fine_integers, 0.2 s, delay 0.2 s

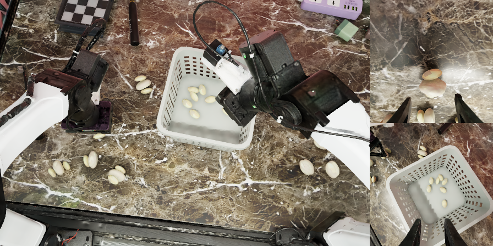R 280 -87 215, 37 42 -83, 74 -68 -1, 29. L 273 209 53, 6 1 -100, -3 -100 -1, 54. Camera -10 -7 883, 33 0 -94, -1 -100 -1
28034,-8651,21472,-25539,-11193,-7773,2911,27296,20873,5333,-31287,462,-959,5406

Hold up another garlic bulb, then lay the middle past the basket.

28035,-8651,21473,-25538,-11193,-7775,2934,27874,20892,3226,-31320,439,-1099,5440
